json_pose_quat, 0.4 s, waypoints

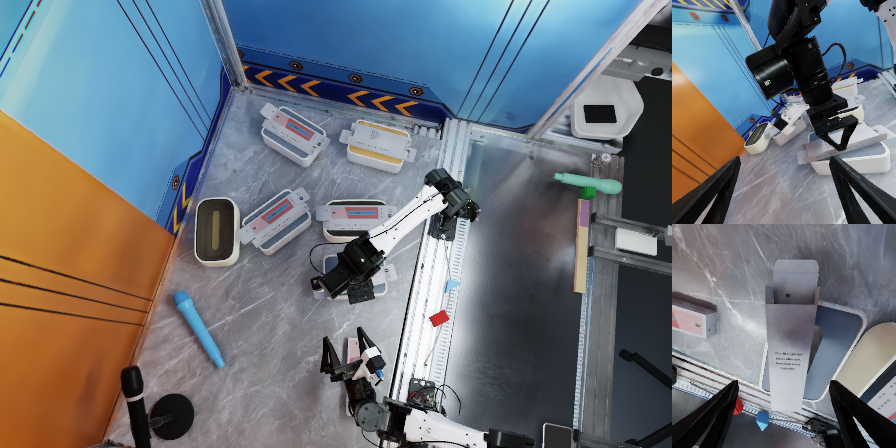R 242 -8 127, 1 7 -100, 45 -89 -5, 93. L 240 147 228, 47 -88 2, -77 -42 -48, 92. Camera 250 190 1299, 6 -28 -96, -98 -20 0
{"right": {"position": [0.242, -0.008, 0.127], "rotation": [0.031, -0.973, -0.230, -0.011], "gripper": 0.093}, "left": {"position": [0.240, 0.147, 0.228], "rotation": [0.203, 0.493, -0.497, 0.685], "gripper": 0.092}}

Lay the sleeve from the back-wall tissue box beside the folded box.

{"right": {"position": [0.240, -0.016, 0.125], "rotation": [-0.002, -0.976, -0.217, 0.004]}, "left": {"position": [0.241, 0.147, 0.229], "rotation": [0.208, 0.491, -0.498, 0.684], "gripper": 0.093}}
